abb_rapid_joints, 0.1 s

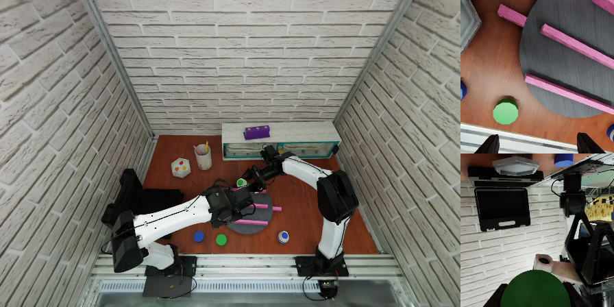R joints 26 111 81 -48 -78 105, 271 14 179, -39 90 -21, -92 -39 4, 44. L joints -62 80 68 -68 -11 -83, 149 81 145, 23 -6 -97, 33 -93 13, 67. Camera -117 65 879, 63 0 -78, 0 -100 0
T_ROB_R: MoveAbsJ [26.3,111.3,81.4,-47.6,-77.5,104.6], vmax, fine, tool0;
T_ROB_R: g_MoveTo 43.9;
T_ROB_L: MoveAbsJ [-62.2,80.4,68.2,-68.3,-11.0,-82.7], vmax, fine, tool0;
T_ROB_L: g_MoveTo 67.4;

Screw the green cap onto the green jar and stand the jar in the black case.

T_ROB_R: g_MoveTo 39.0;
T_ROB_L: MoveAbsJ [-62.6,79.1,61.7,-65.6,-5.8,-81.5], vmax, fine, tool0;
T_ROB_L: g_MoveTo 68.0;
